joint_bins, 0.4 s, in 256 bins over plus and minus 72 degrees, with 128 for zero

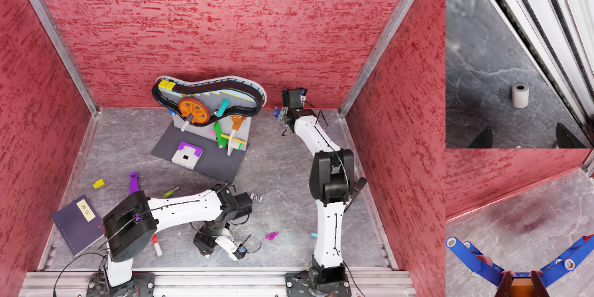R joints 7 130 112 -32 20 23, 595 -294 133, 64 -29 -71, -40 -92 1, 18. L joints -63 108 78 -74 7 61, 109 38 73, -22 15 -96, -80 53 27, 60. Camera -132 21 962, 57 -3 -82, -1 -100 3

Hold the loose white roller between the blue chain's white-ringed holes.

128 128 128 128 128 128 0 126 129 120 137 127 129 170
